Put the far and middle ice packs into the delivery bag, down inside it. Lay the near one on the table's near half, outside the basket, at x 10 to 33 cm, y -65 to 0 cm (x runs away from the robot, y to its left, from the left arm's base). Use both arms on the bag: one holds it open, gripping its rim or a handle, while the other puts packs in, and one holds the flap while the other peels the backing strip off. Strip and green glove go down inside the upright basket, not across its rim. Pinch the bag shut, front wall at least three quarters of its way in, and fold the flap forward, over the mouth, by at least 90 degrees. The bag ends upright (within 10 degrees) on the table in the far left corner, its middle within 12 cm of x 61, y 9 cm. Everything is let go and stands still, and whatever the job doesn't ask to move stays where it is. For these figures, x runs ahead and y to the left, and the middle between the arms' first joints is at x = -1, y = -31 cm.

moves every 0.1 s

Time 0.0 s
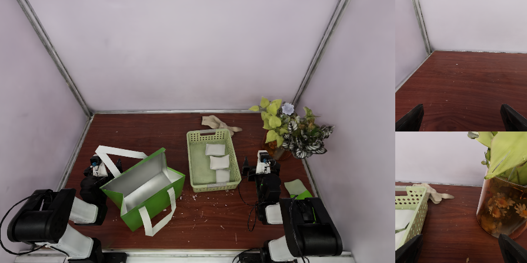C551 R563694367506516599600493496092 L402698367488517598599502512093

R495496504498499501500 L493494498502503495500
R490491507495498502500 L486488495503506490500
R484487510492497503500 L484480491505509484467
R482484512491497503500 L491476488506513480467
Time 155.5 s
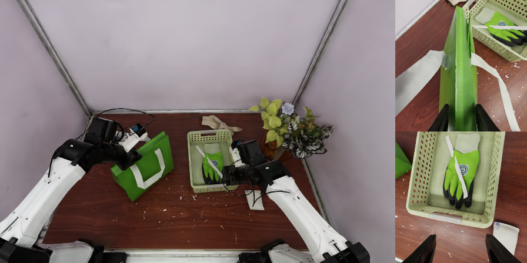C551 R531683342475587543596517521060 L445665354534580549570513430032

L499510500501498503500
L499506500
L499505499
L499505499
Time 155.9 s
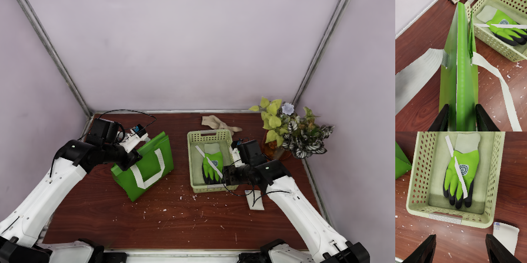C551 R531683342475587543596517521060 L445666354533580550571513431032

L499505499
L499504499
L500502498
L500501498
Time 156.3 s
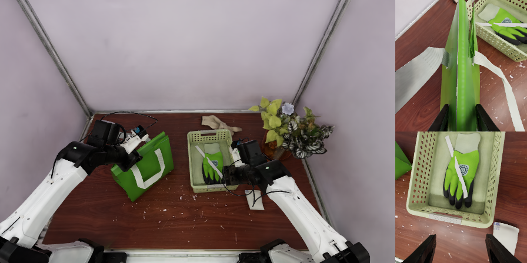C551 R531683342475587543596517521060 L444667354532580551571515431032

hold
hold
hold
L500500499499500500468
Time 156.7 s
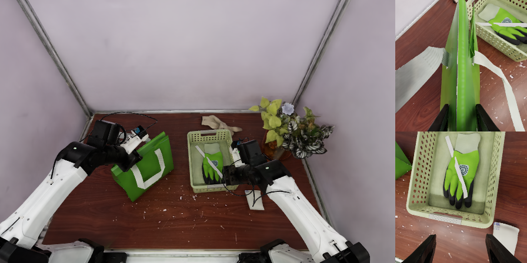C551 R531683342475587543596517521060 L444667354532580551571515432028

L500500499499500500468
L501501499499501500476
L501501499499501500476
L501501499499501500476
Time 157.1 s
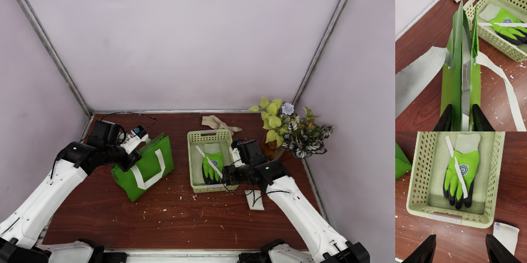C551 R531683342475587543596517521060 L444667354531580551572516432025

L498492502
L495482505
L485481516499498500490
L477482528502496499490
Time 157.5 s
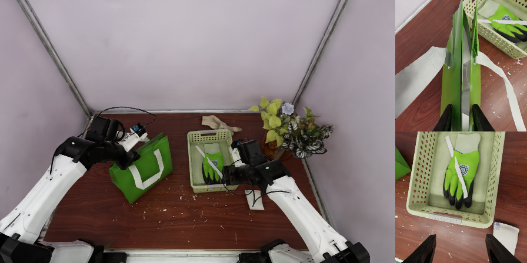C551 R531683342475587543596517521060 L442665355530583547572512432025

L475484532504495499490
L474486536506496499490
L475486538506496499490
L476487538507497499490
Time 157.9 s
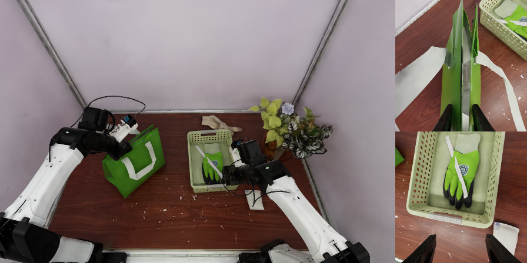C551 R531683342475587543596517521060 L433665363527584548577511437025

L473487541507496500490
L472487541507496500490
L473487541507496500490
L471487541507495500490
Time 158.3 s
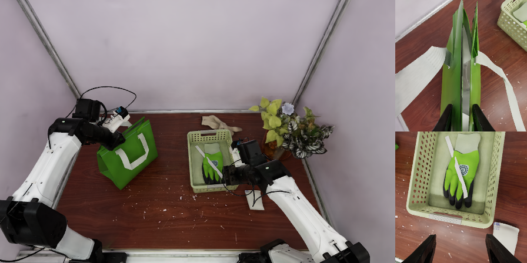C551 R531683342475587543596517521060 L424665373524584549581511442025

L471487542507495500490
L472487540507496500490
L471488541507496500490
L470488541507495500490
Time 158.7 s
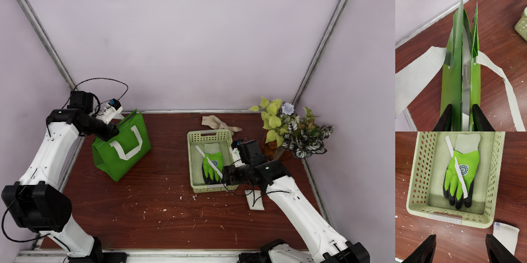C551 R531683342475587543596517521060 L416665383520584551585511448025

L471487539507496500490
L469488540507495501490
L468488540506495501490
L470488538506495501490
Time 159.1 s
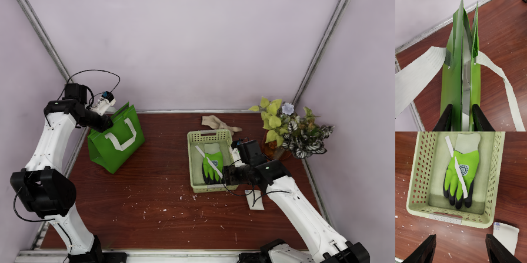C551 R531683342475587543596517521060 L407665394517583552588511454025

L470489537506495501490
L473490532506495501490
L475490529506496501490
L479491524506496501490
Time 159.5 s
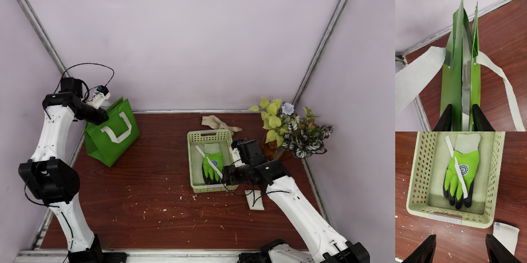C551 R531683342475587543596517521060 L400666402515583554590511458025

L481493521505497501490
L483494518505498501490
L484496518505498502490
L486496515505499502490
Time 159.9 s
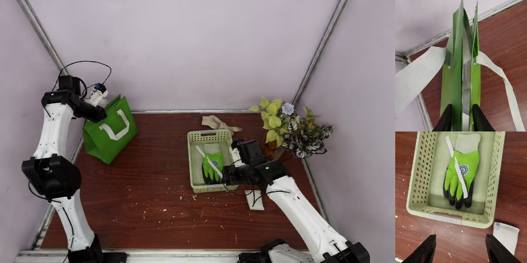C551 R531683342475587543596517521060 L398666405514583554591511459025

L488498513505499502490
L488500513504499501490
L487503514504499501490
L486505515504499501490
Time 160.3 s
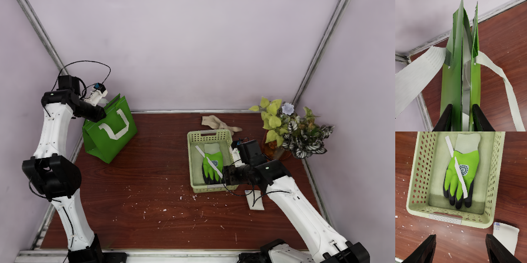C551 R531683342475587543596517521060 L397666406514582555591511460025

L487505515504499502490
L489505514504499502490
L490505512503500502490
L490504512503500502490
L490504512503500502490
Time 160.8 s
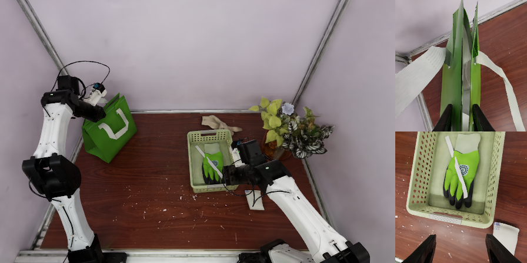C551 R531683342475587543596517521060 L396666407514582556591512460025

L490504512503500502490
L491504510503499502490
L493503507
L495503504
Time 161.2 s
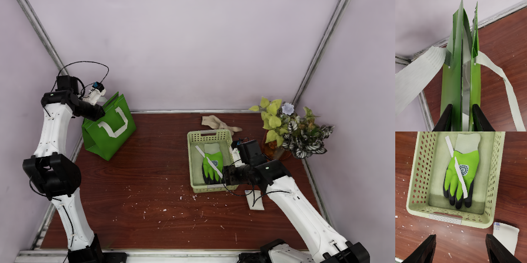C551 R531683342475587543596517521060 L395667409514580558591513460025

L497503502
L498503500
L499503499
L499502498
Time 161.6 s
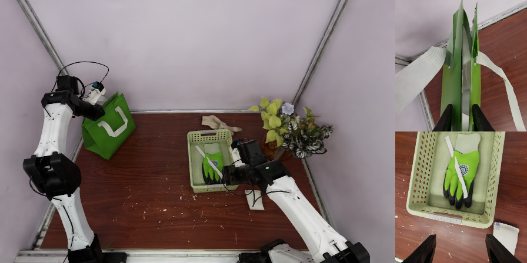C551 R531683342475587543596517521060 L394667410513580559591514460025

L500502498
L500502497
L500502497
L500502497
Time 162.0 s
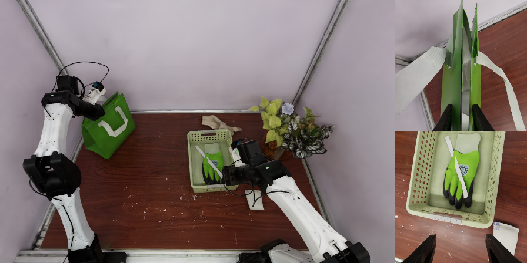C551 R531683342475587543596517521060 L394667411513580559591515460025

L500502497
L500502497
L500502497498500500520
L500502497498500500520
L500502497498500500517
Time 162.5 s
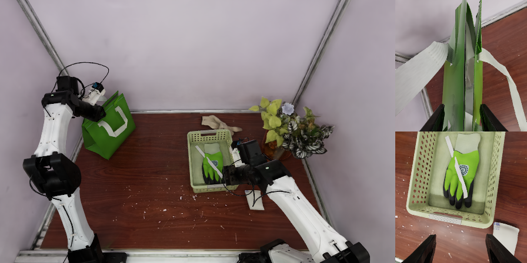C551 R531683342475587543596517521060 L393668410511581558591515461043

L503499499
L504497500
L503496501
L502486496
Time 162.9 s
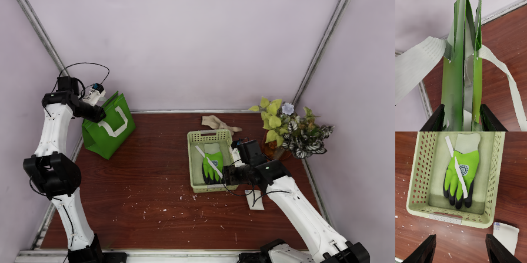C551 R531683342475587543596517521060 L393668409511582556591515461043

L501476490
L499466485
L498461481503501499500
L498465472502501498505
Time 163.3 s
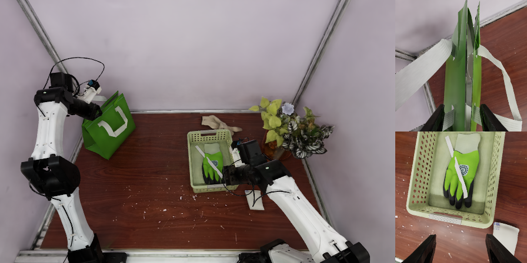C551 R531683342475587543596517521060 L391662406511581557591515461044

L499470462501501498505
L500470455502501499509
L502467455504502500506
L503468462506502500500
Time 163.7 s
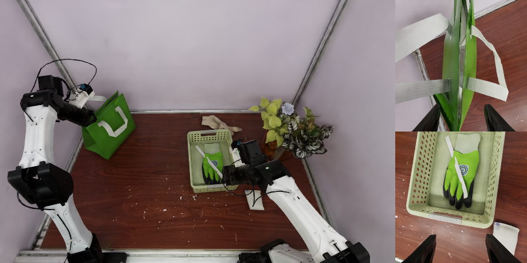C551 R531683342475587543596517521060 L390658394511583555591513462053

L503475477505502500500
L503482482504502499506
L502486484503502499506
L502486481503502499500
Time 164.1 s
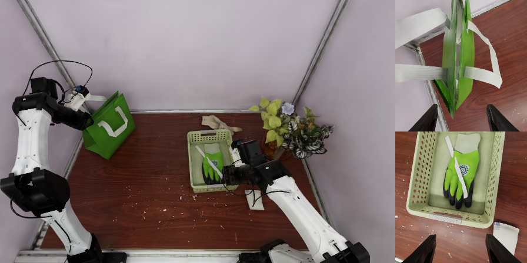C551 R531683342475587543596517521060 L389656389512583555591513461059

L503481481504501500500
L504479483505501500500
L505481485505501500500
L504484485504501499500
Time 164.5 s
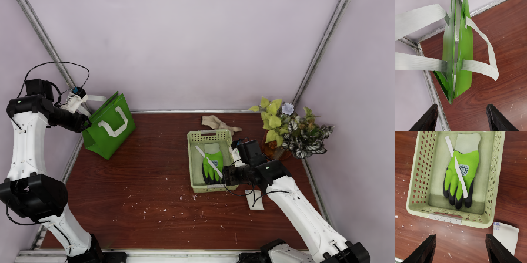C551 R531683342475587543596517521060 L389654385511583555591513461059

L503485486504501499500
L503484487504502499500
L505485489504502500500
L506485492504502500500
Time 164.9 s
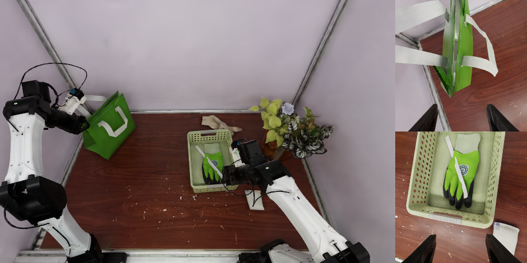C551 R531683342475587543596517521060 L388654383512583555591513461059

L506486493504501500500
L506486494504501500500
L506486494504501500500
L505486494504501500500
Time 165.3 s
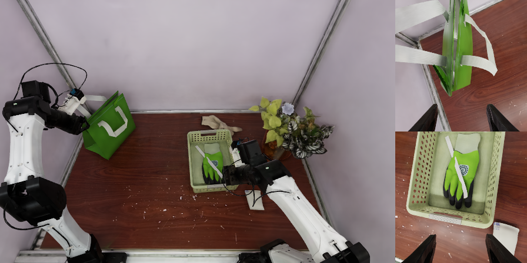C551 R531683342475587543596517521060 L388653382512582556591513461059

L505487495504501499500
L504492498
L502498500
L500503502
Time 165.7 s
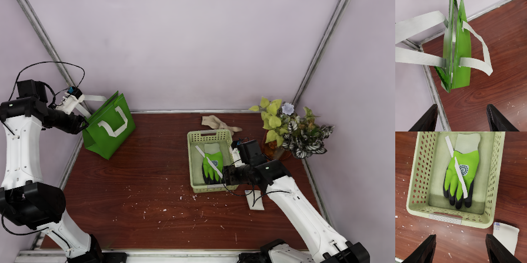C551 R531683342475587543596517521060 L389650381513580558591514461059

L500503502
L499502502
L499502502
L499502502
L499502502
L499502502
L499502502
L499502502
L499502501
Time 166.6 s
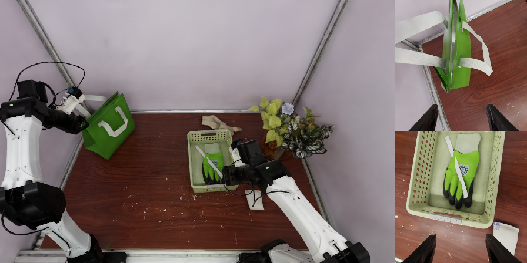C551 R531683342475587543596517521060 L389650381513580558591514460059

L499502501
L499502501
hold
hold
hold
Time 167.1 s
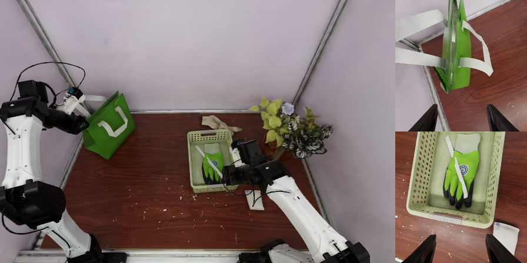C551 R531683342475587543596517521060 L389651381513580558591514460059

hold
hold
hold
hold
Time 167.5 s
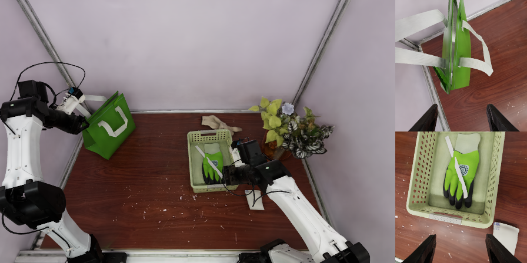C551 R531683342475587543596517521060 L389651381513580558591514460059

done
